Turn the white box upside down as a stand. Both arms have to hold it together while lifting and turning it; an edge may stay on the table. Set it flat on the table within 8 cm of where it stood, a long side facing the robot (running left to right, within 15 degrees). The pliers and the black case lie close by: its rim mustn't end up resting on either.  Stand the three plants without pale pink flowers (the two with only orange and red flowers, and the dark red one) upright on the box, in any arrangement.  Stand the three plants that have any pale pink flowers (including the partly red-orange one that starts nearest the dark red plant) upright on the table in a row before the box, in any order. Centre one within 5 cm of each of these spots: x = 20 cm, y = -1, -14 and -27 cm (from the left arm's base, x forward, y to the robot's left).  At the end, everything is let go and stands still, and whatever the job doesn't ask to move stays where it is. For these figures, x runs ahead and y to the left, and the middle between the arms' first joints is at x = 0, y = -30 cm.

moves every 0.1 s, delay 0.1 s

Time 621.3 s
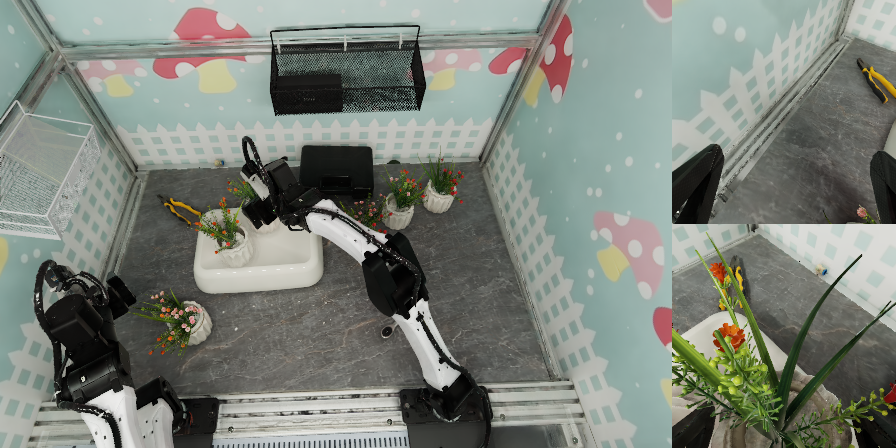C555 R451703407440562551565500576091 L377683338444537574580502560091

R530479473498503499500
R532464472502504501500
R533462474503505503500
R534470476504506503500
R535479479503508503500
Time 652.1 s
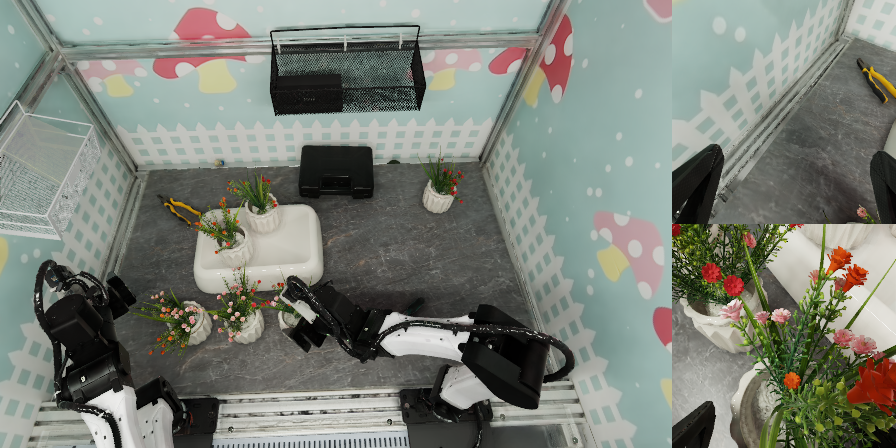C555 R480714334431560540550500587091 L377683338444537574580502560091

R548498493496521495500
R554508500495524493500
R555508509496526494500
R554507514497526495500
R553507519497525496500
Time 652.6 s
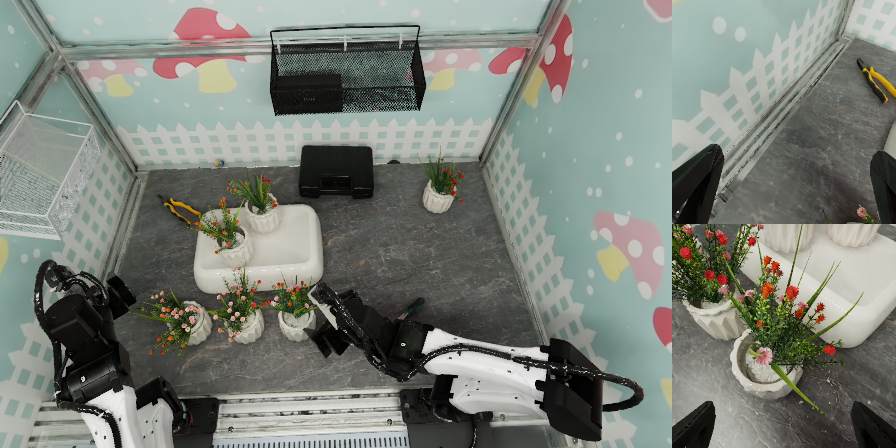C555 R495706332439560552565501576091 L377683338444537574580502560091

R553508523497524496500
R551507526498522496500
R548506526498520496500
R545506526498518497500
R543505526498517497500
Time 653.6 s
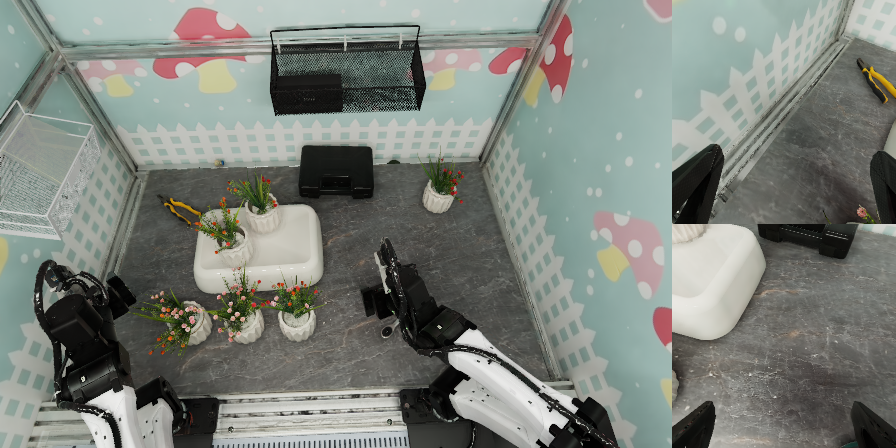C555 R530706353473563573594500535091 L377683338444537574580502560091

R526494533501507501500
R525489536503507501500
R523484539505506502500
R523482541506506502500
R524483542505506502500
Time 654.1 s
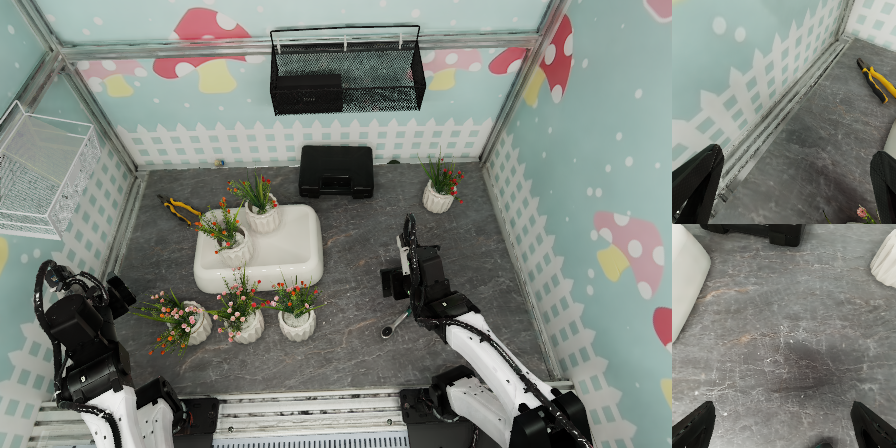C555 R544709364485567573598499521091 L377683338444537574580502560091

R525484542505506501500
R525484543505507501500
R525485543506507501500
R526485544506507501500
R528485544505507501500
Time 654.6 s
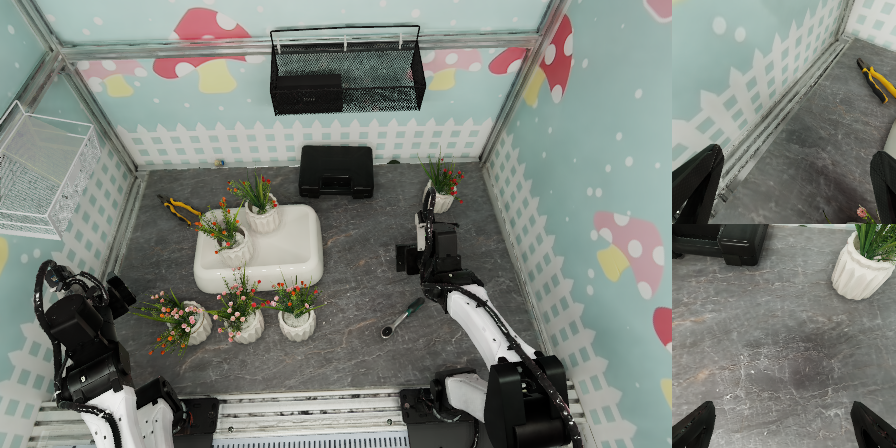C555 R556708380494566574600499508091 L377683338444537574580502560091

R528485544505507501500
R528486544505507500500
R528488543505506500500
R529490544504506500500
R530490544504507500500
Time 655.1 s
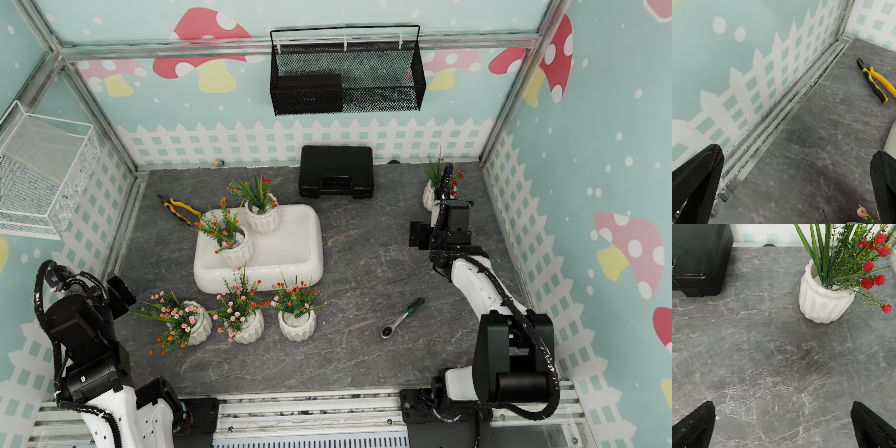C555 R566706393501566575600500499091 L377683338444537574580502560091

R520491533504505500500
R518491529504504500500
R518493527503504500500
R521493529503505500500
R516496523502504500500
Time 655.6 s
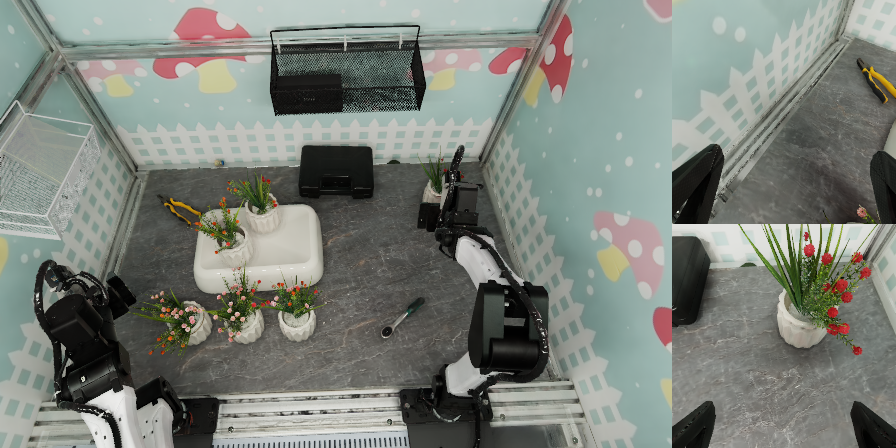C555 R573704404505564576600500493091 L377683338444537574580502560091

R513497519501503500500
R512498518501503500500
R513498517501503500500
R513500514500503500500
R512501513500503500500
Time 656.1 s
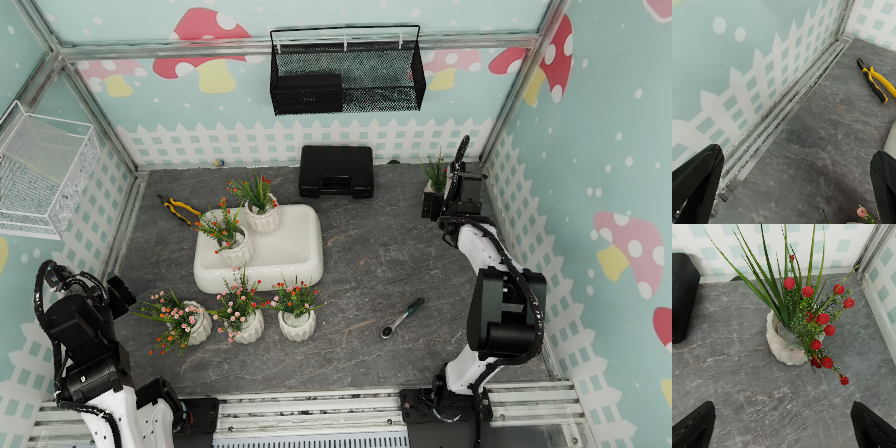C555 R576702410507563577600500491091 L377683338444537574580502560091

R511501513500503500500
R511502513500503501500
R511502512500503501500
R510502510500503501500
R507502508
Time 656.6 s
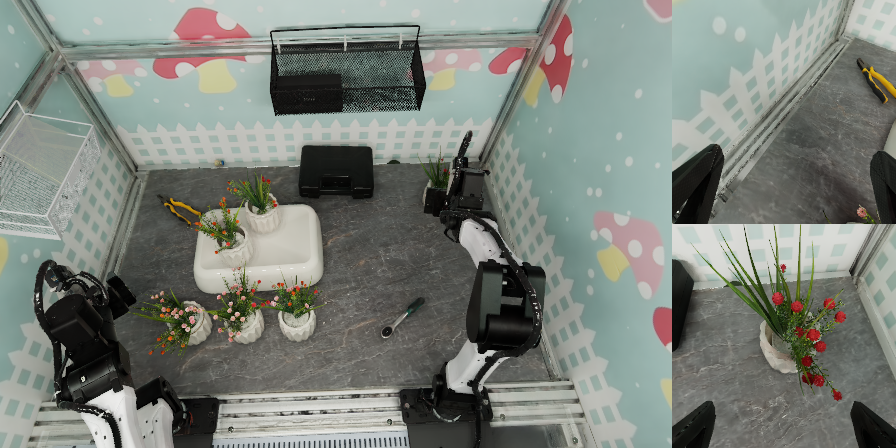C555 R579702413508563577599500490091 L377683338444537574580502560091

R506502506
R506503506
R506503506
R505503506
R505502504
R503501502
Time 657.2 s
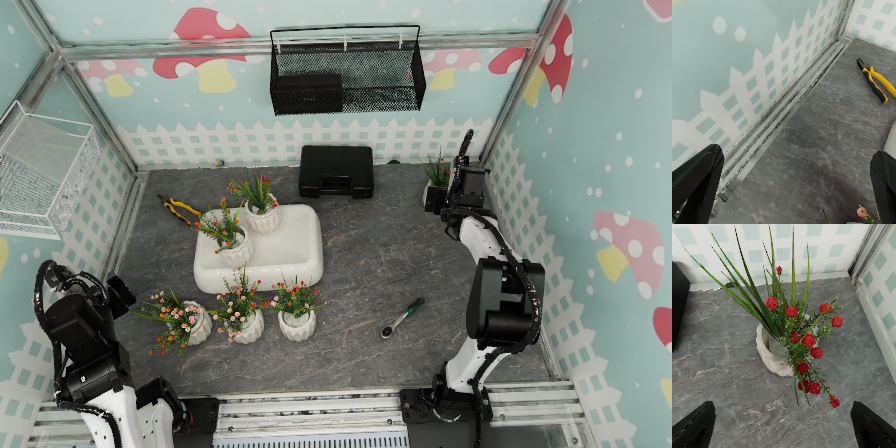C555 R580703414509563577599500489091 L377683338444537574580502560091

R502499501
hold
hold
hold
hold
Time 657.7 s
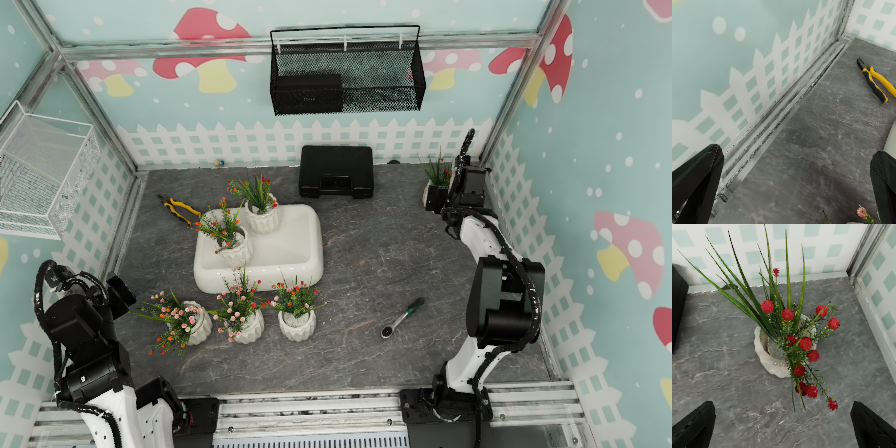C555 R580702415509563577599500488091 L377683338444537574580502560091

hold
R503508510
R505516520
R506522528
R506522530
R506517531
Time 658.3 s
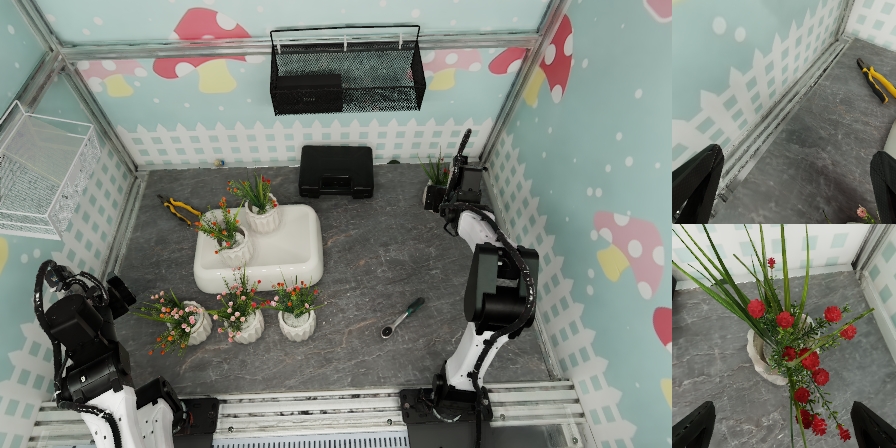C555 R581710420509566575599500488091 L377683338444537574580502560091

R507512533504500499500
R505505524504500499500
R504505522504500499500
R503505520503500499500
R503507522503500499500
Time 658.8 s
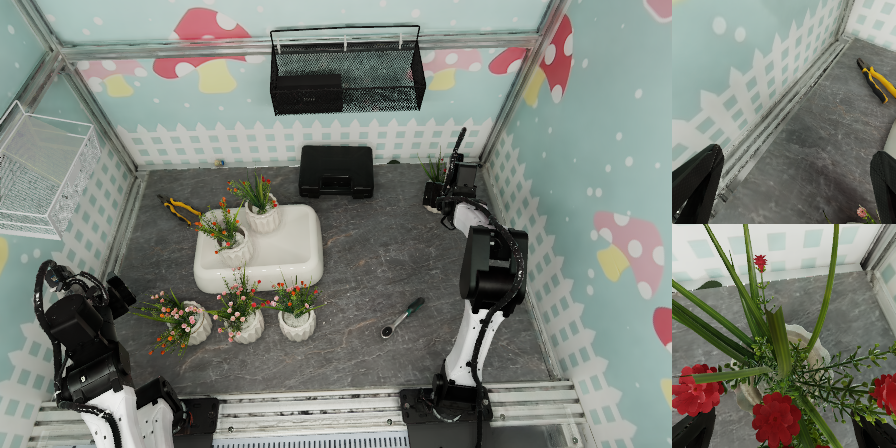C555 R583717430509565575599500487091 L377683338444537574580502560091

R502505515
R502505511
R502503511
R502502513
R502504512
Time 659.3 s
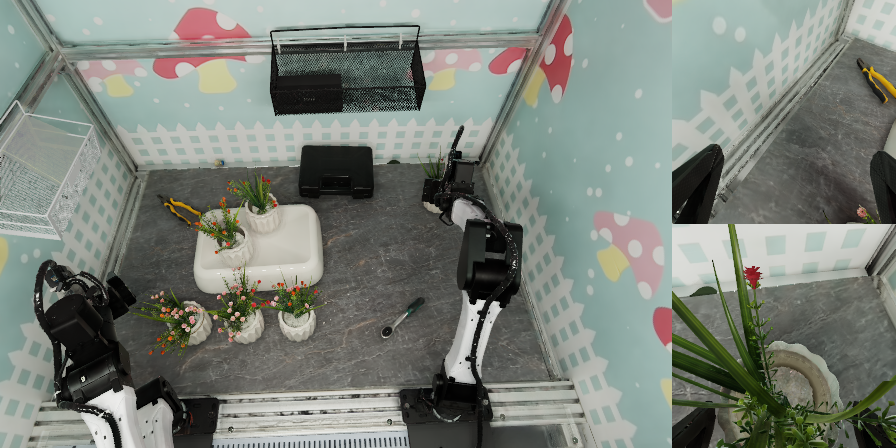C555 R583720435510565576599500487091 L377683338444537574580502560091

R502504510
R502503510
R501503510
R501502508
R501501505
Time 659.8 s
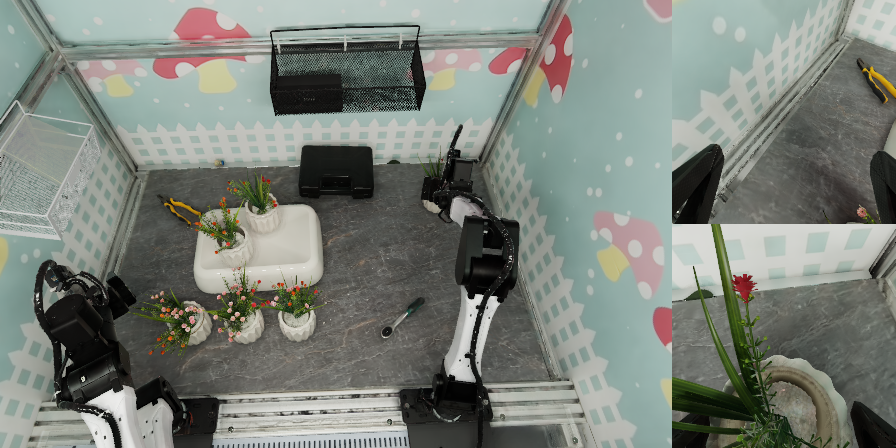C555 R584722438510565576599500487091 L377683338444537574580502560091

R500500503
R500498503
R500498503
R500499503
hold
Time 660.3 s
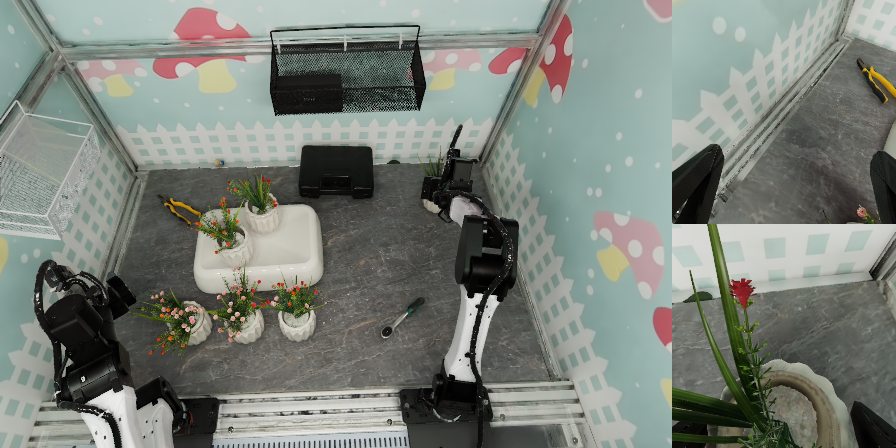C555 R584722439510564576599500487091 L377683338444537574580502560091

hold
hold
hold
hold
R500500500500500500472
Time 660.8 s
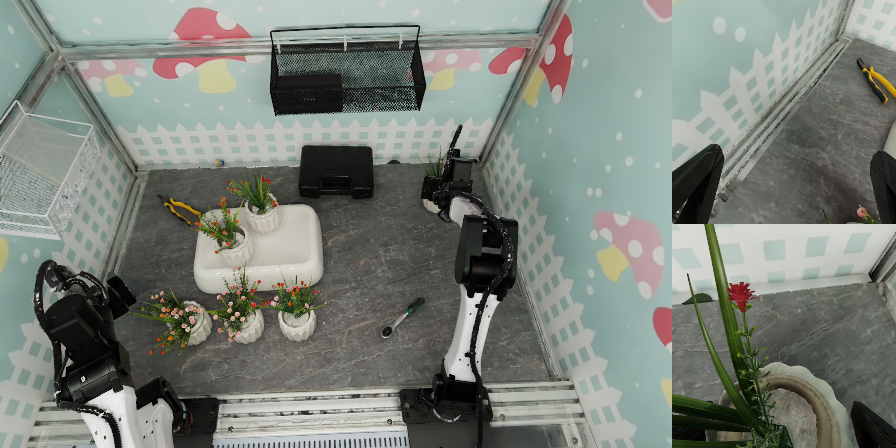C555 R584722440510564577599500487091 L377683338444537574580502560091

R500500500500500500472
R500500499500500500480
R500500499500500500479
R500500499500500500479
R497491498
R494481496500499500490
R485473490500497500490
R479464484500495500490
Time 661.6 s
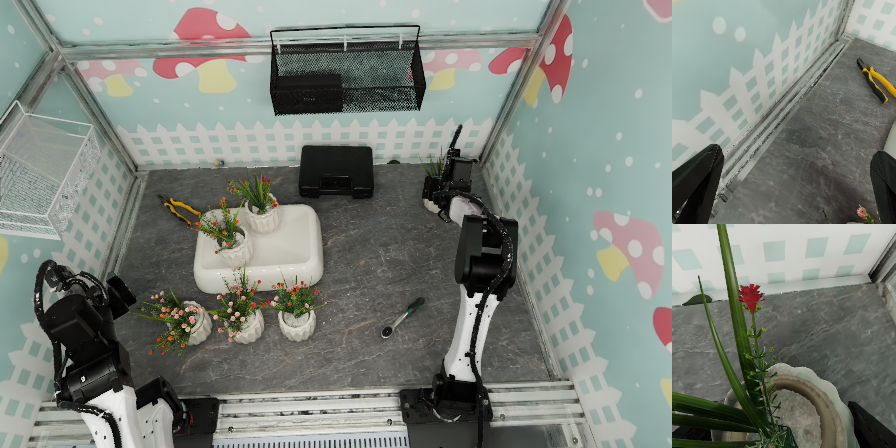C555 R584722439510564576599500487084 L377683338444537574580502560091

R468460478501493500490
R461456477503491500490
R458457478505490500490
R458460479505490500490
R459465479505489500490
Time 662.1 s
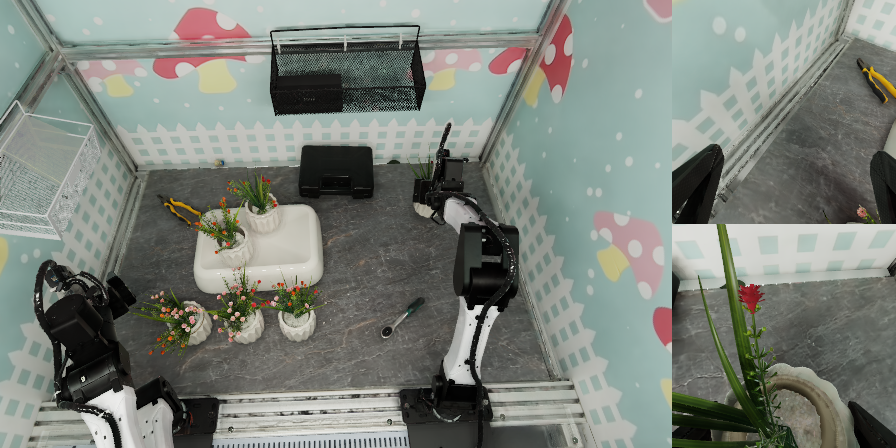C555 R573716431504567574600500494084 L377683338444537574580502560091

R459467478505489500490
R458468478505489500490
R458468478505489500490
R457468479506489500490
R458469479506488500490
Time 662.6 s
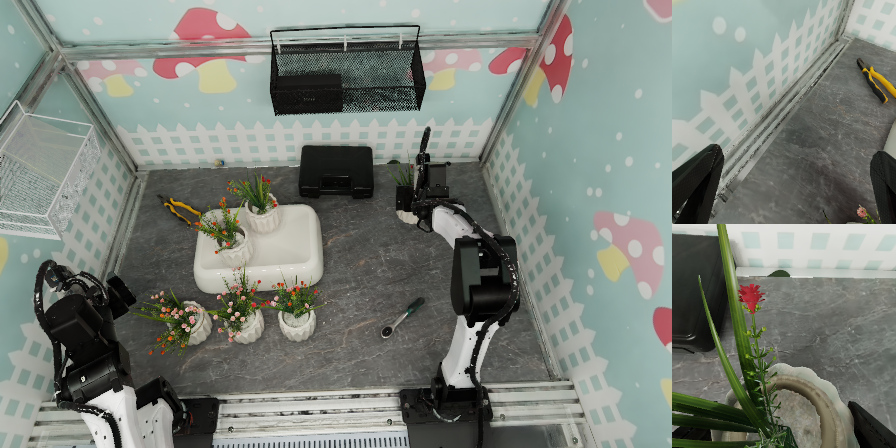C555 R557711422496567574600500505084 L377683338444537574580502560091

R458471478506488500490
R459471479505489501490
R458472478505489501490
R458472479505489501490
R458474478505489501490
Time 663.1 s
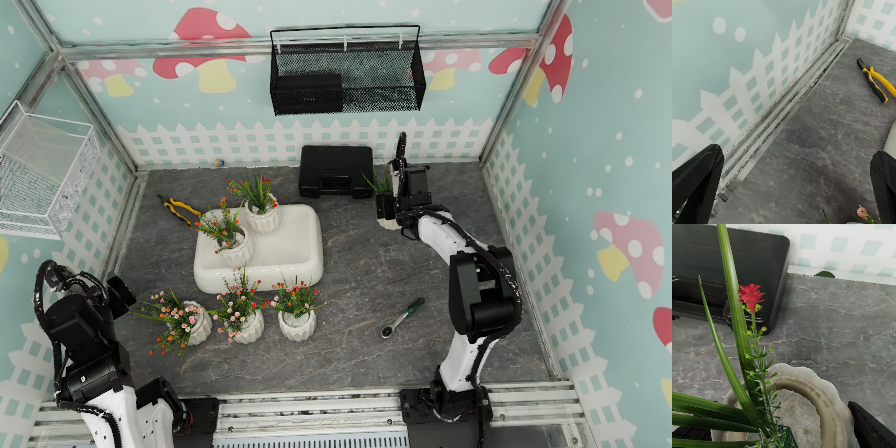C555 R539707414485567573598500520084 L377683338444537574580502560091

R459474478505489501490
R460475478505490501490
R460475478504490502490
R461475479504490502490
R462474479504491502490
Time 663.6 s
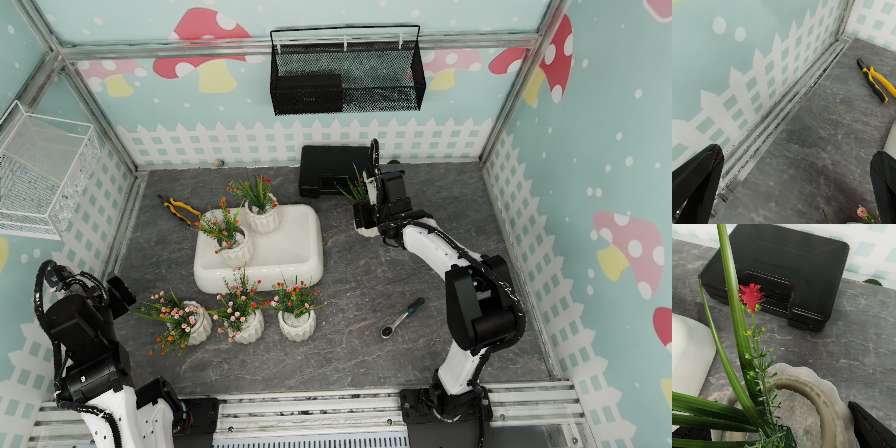C555 R524704406476567570594500533084 L377683338444537574580502560091

R462473480505491502490
R461472481505491502490
R460469482506491503490
R460467484506491503490
R460463486506491504490
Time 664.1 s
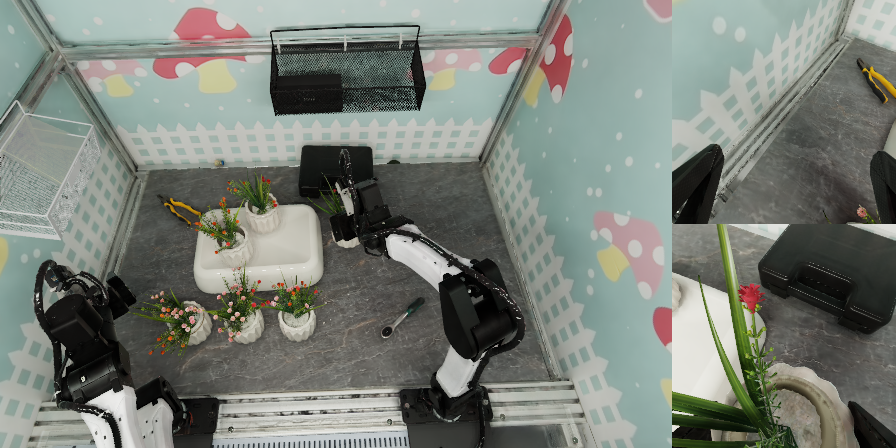C555 R508705397467569565589499546084 L377683338444537574580502560091

R459461488507492505490
R459463489506492505490
R458469488505491504490
R458474488504491503490
R457479489503491503490
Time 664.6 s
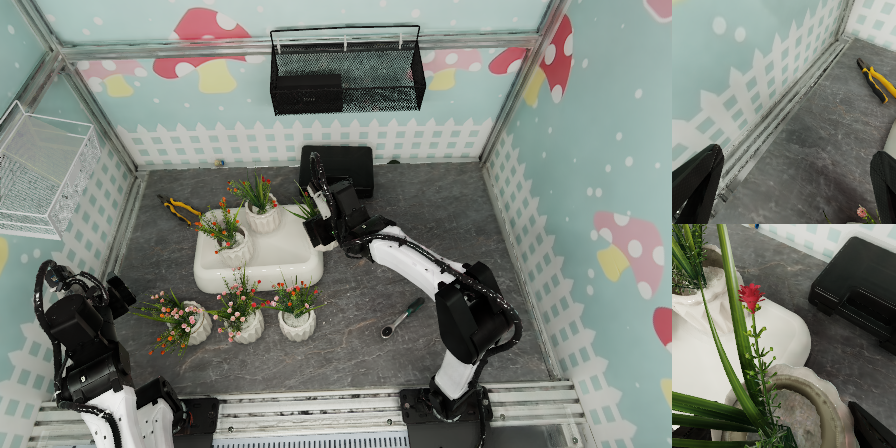C555 R491697391457566562582500557084 L377683338444537574580502560091

R457486489502490502490
R459488490503491502490
R471487493503493503490
R477489495503494503490
R480489497503495504490
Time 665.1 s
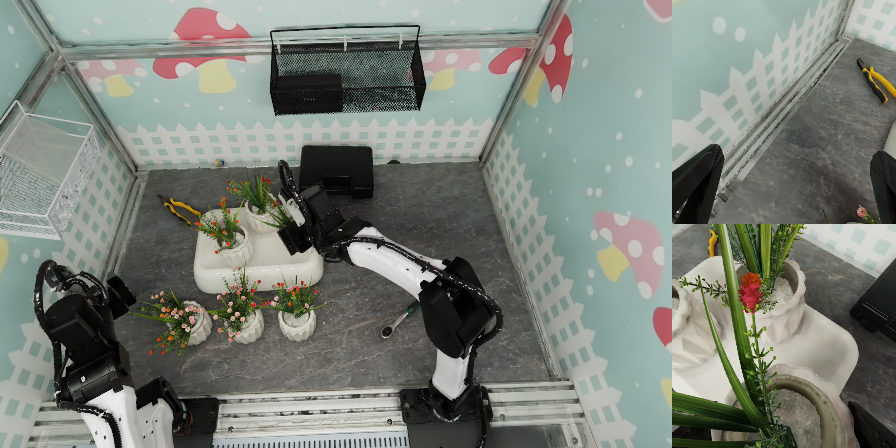C555 R477698385451567556575500566084 L377683338444537574580502560091

R481492499504495504490
R481494498504495504490
R484494500505496505490
R487494501505497505490
R490495502505497505490
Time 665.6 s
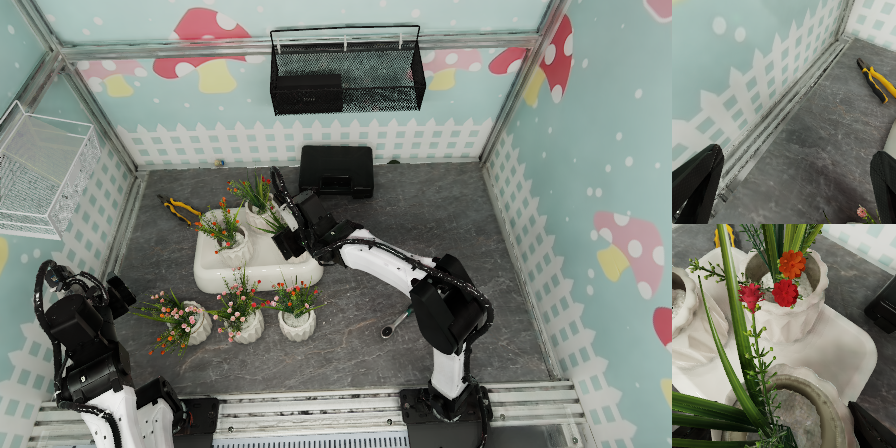C555 R473702384450568554573500568084 L377683338444537574580502560091

R492498500504497505490
R493501499503497504490
R493501499503497504490
R493500499503497504490
R494501498503498503490
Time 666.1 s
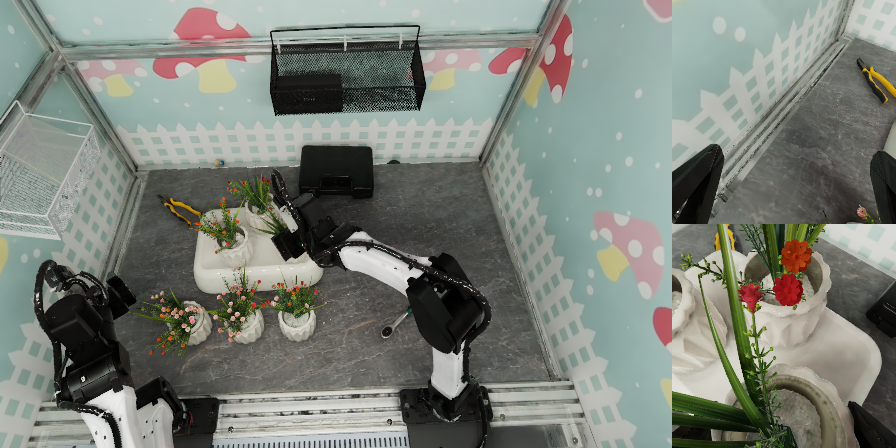C555 R472703385449566556573500568084 L377683338444537574580502560091

R495500498502498502490
R495500497501497502490
R496500496501497502490
R496500496501497502490
R496500496501498502490
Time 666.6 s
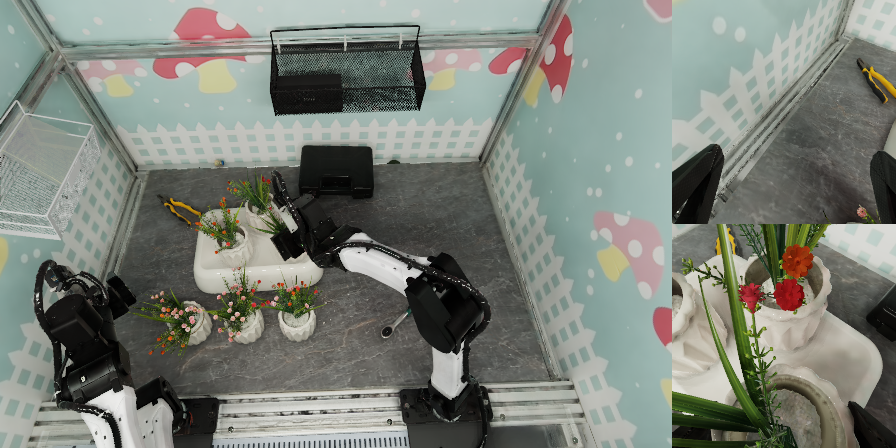C555 R472703386448564556573500568084 L377683338444537574580502560091

R497500496
R498500496
R499500496
R499500496
R500500496
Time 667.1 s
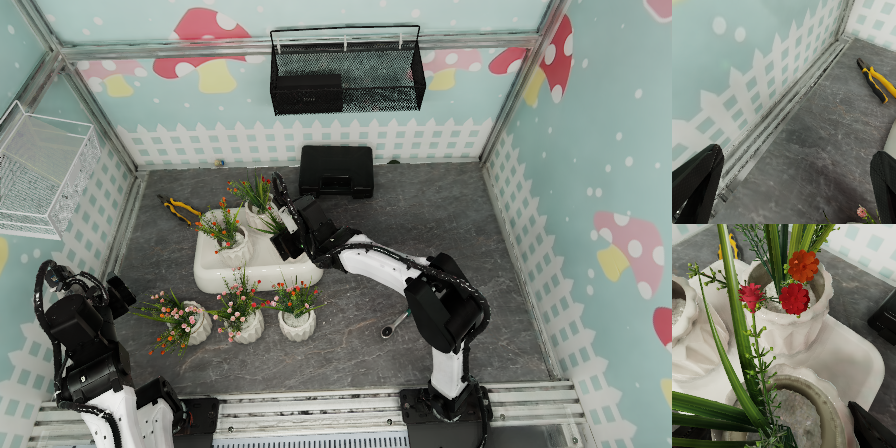C555 R471703386447563557573500568084 L377683338444537574580502560091

R500500497
R501501497
R501501497
R501501497
R501501497
R501501498
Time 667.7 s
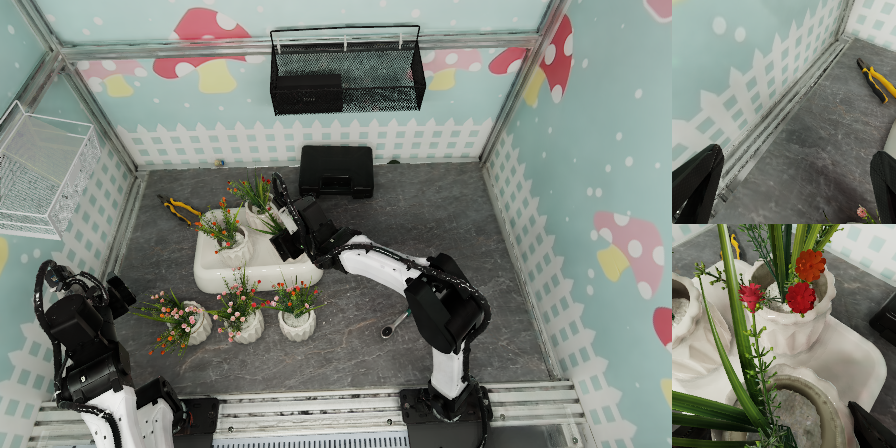C555 R471703385446562557572500569084 L377683338444537574580502560091

hold
hold
hold
hold
hold
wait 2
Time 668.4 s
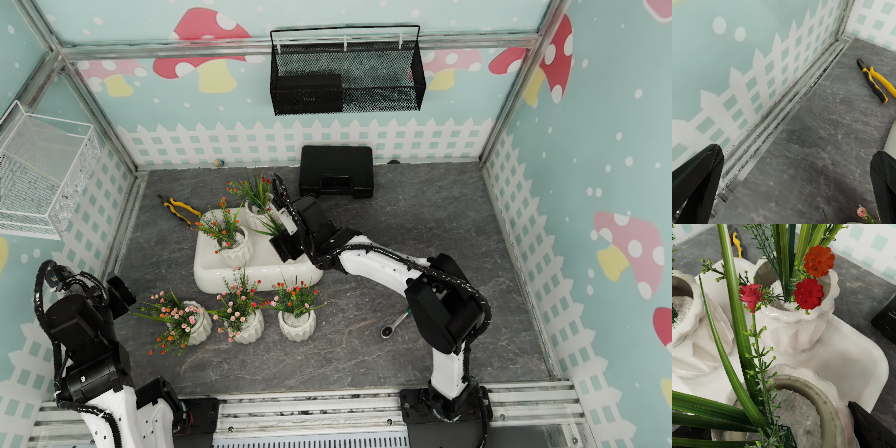C555 R471703385446563556572500569084 L377683338444537574580502560091

hold
R501500501500500499514
R501500501500500499508
R501500501500500499507
R499497503
R498495504
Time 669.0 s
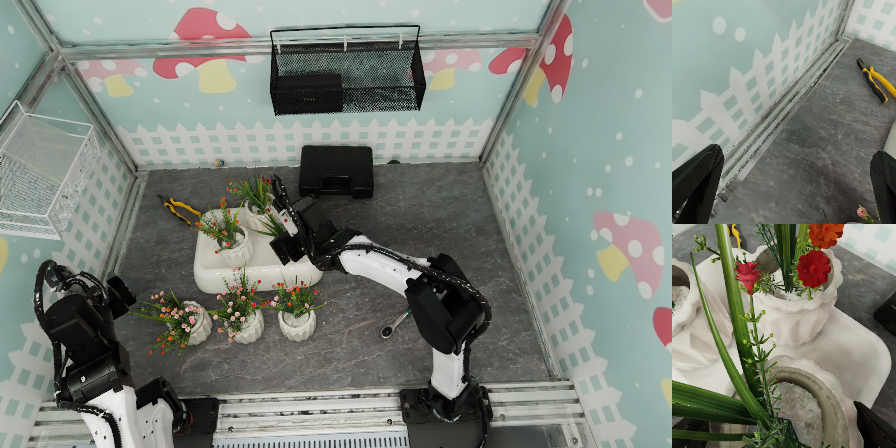C555 R472705384447565554572500570091 L377683338444537574580502560091

R498494504
R505476497
R512457489
R518440483
R520430480
R521433479
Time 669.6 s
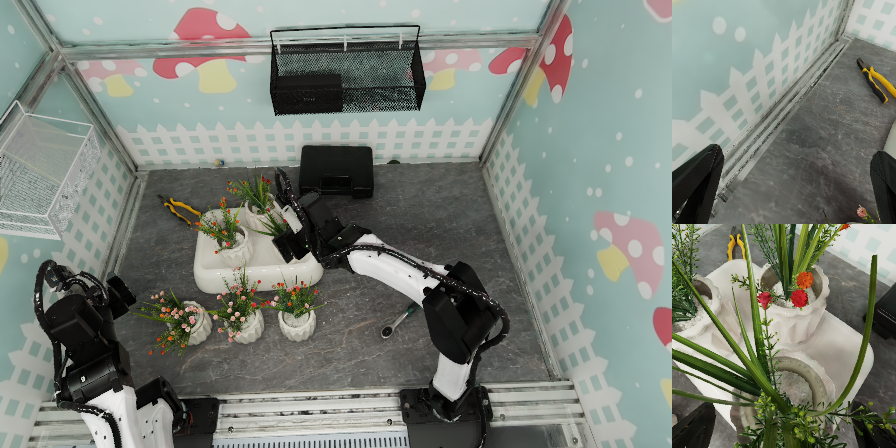C555 R475693380446563556572500570091 L377683338444537574580502560091

R523445476
R525453474496500497500
R525455474496500496500
R519472481496500496500
R512489488496500496500
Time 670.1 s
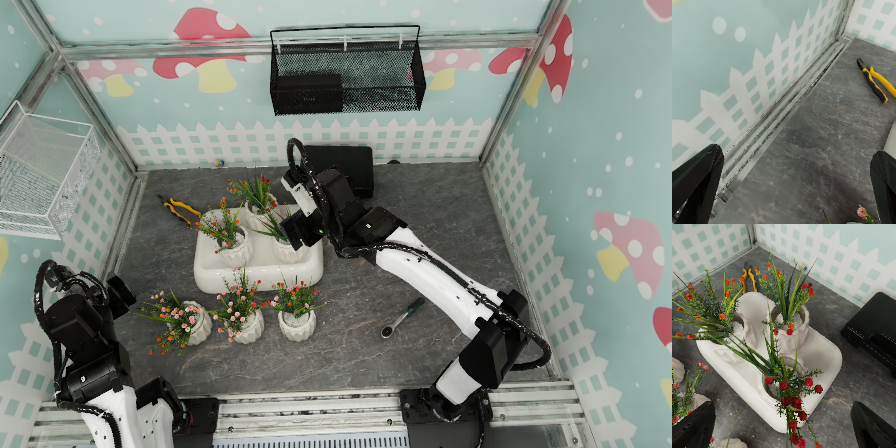C555 R483664372444559558572500570091 L377683338444537574580502560091

R507506494496500496500
R504511497496501496500
R502507500498501498500
R501505501
R500504501
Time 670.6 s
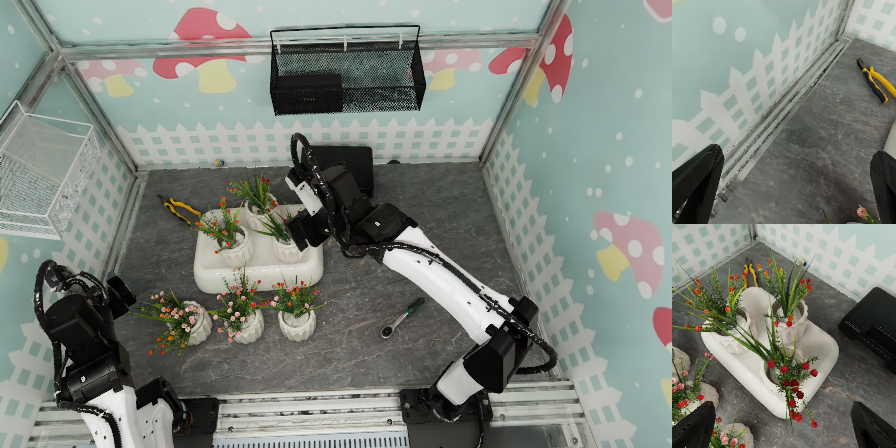C555 R485665370445562556572500570091 L377683338444537574580502560091

R499503501
R499503501
R499503501
R499503501
R499503501
R499502501
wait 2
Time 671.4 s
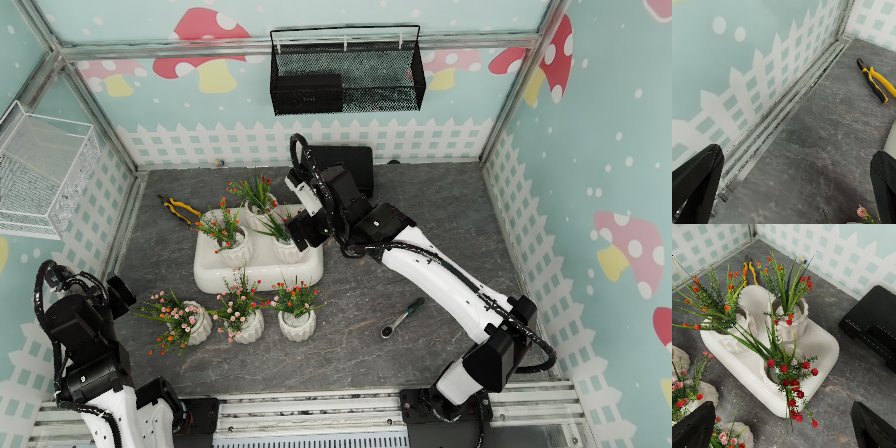C555 R485666370446563556572500570091 L377683338444537574580502560091

hold
hold
hold
hold
hold
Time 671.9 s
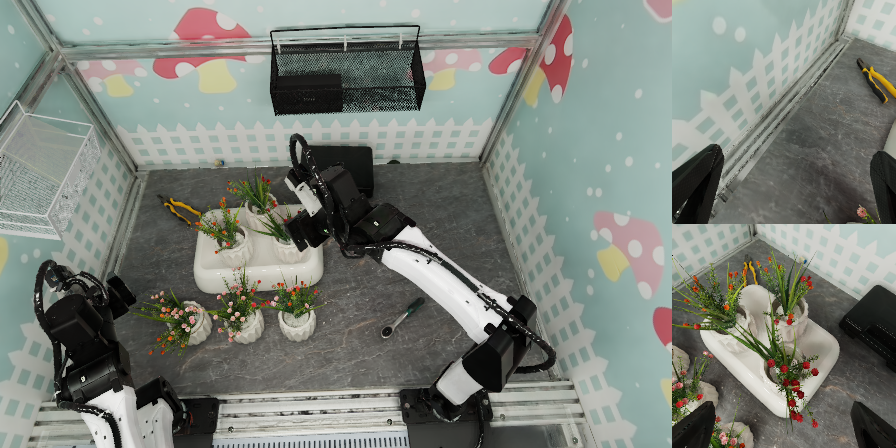C555 R484666370446563555572500570091 L377683338444537574580502560091

hold
hold
hold
hold
hold
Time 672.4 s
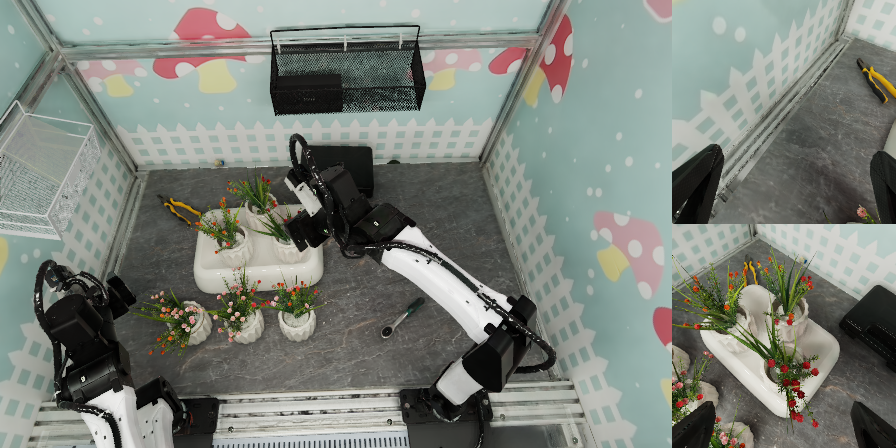C555 R484666370446563555572500570091 L377683338444537574580502560091

hold
hold
hold
hold
hold
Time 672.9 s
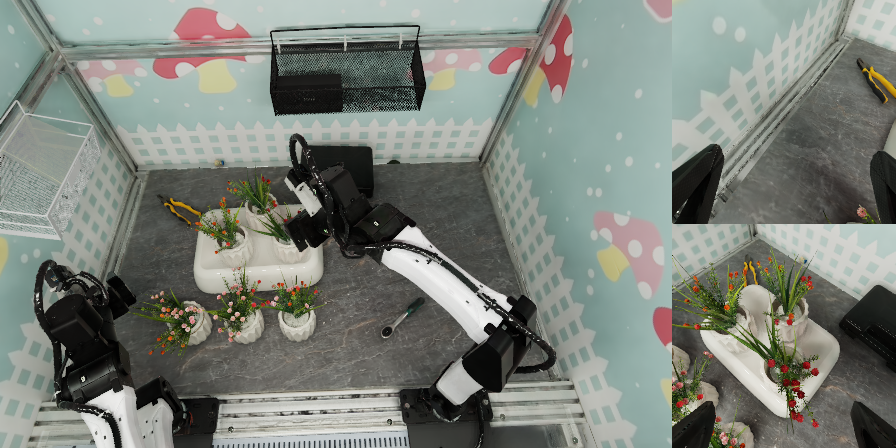C555 R484666370446563555572500570091 L377683338444537574580502560091

done
